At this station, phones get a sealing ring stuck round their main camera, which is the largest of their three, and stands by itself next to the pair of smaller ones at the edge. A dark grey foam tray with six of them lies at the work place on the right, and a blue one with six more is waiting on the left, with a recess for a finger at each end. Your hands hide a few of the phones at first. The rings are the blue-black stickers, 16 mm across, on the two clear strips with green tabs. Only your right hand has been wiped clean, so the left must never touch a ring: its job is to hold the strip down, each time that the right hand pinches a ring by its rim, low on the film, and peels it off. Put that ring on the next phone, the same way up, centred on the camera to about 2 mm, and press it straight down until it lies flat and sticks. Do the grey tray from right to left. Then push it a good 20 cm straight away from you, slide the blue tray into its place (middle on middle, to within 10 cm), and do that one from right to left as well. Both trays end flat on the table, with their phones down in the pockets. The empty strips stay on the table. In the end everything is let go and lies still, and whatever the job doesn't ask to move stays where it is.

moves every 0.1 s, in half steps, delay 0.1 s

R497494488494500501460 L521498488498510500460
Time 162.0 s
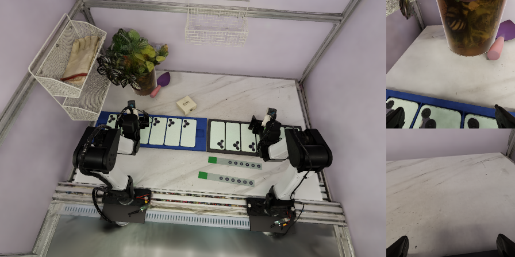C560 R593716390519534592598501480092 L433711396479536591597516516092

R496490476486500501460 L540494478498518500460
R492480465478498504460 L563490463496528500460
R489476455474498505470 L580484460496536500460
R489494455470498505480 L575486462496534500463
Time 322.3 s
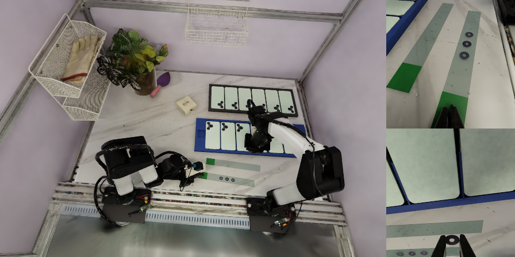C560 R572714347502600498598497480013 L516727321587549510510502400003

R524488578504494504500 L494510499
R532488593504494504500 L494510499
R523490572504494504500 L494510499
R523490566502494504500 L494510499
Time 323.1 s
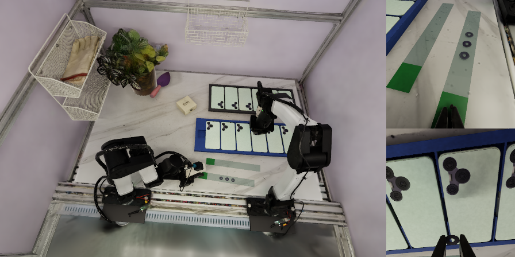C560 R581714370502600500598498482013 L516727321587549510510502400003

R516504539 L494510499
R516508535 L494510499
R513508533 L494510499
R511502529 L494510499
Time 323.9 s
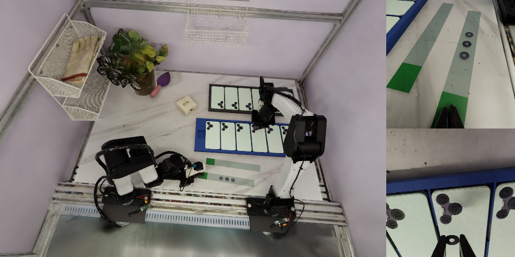C560 R584717377502600499599498483013 L516727321587549510510502400003

R509500525 L494510499
R506498519 L494510499
R505496514 L494510499
R503494514 L494510499
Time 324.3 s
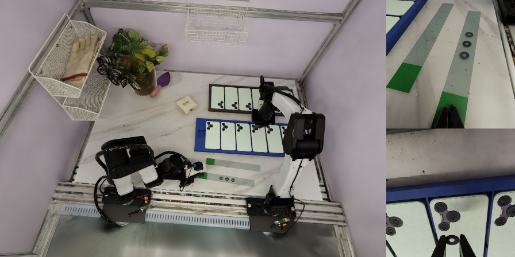C560 R585718378502600499599498484013 L516727321587549510510502400003

R503494514 L494510499
R503494514 L494510499
R503494514 L494510499
R501494510 L494510499
R498496504 L494510499
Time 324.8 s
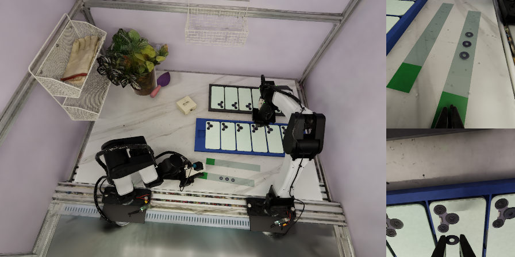C560 R586717380502600500599498483013 L516727321587549510510502400003

L494510499
L494510499
L494510499
L494510499
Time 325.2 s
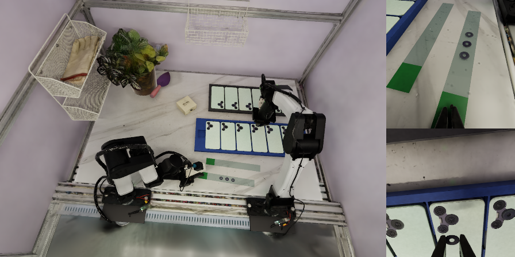C560 R586717380502600500599498484013 L516727321587549510510502400003

L494510499
L494510499
R500508500 L494510499
R500514500 L494510499
R500522500 L494510499
R500528498 L494510499
R500536496 L494510499
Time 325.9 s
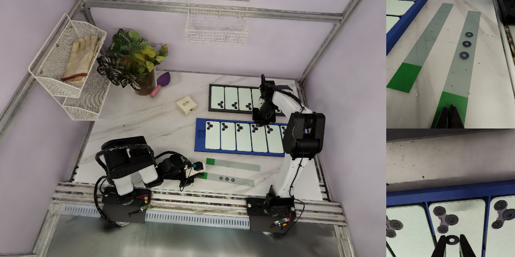C560 R586718380502600500599498484013 L516727321587549510510502400003

R499538494 L494510499
R500532496 L494510499
R500528498 L494510499
R500526500 L494510499
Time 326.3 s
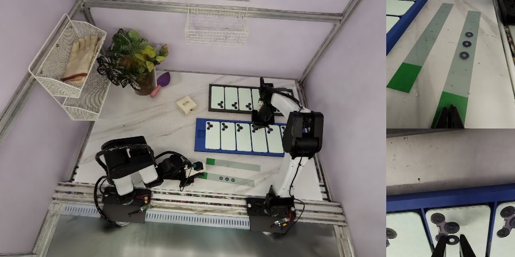C560 R586722380502600499599498484013 L516727321587549510510502400003

R500526498 L494510499
R500528496 L494510499
R499528494 L494510499
R498524496 L494510499
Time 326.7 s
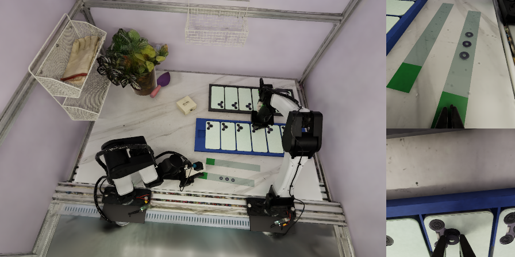C560 R586724380502600499599498484013 L516727321587549510510502400003

R500518496 L494510499
R498514496 L494510499
R498512496 L494510499
R500512496 L494510499
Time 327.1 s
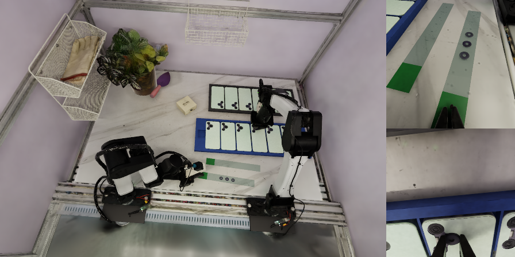C560 R586725380502600499599498484013 L516727321587549510510502400003

R498512496 L494510499
R498512496 L494510499
R500512496 L494510499
R500512496500500502527 L494510499
R498512496500500502527 L494510499
R494512497500500504517 L494510499
R484512500 L494510499
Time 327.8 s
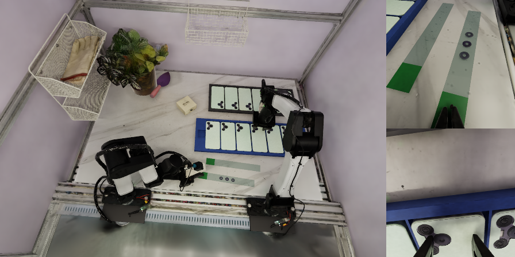C560 R589725379503600499598497482039 L516727321587549510510502400003

R484512500 L494510499
R484512500 L494510499
R484502502 L494510499
R484492504 L494510499
R486476503 L494510499
R484460504 L494510499
R472448481 L494510499
R461440458 L494510499
R455438438 L494510499
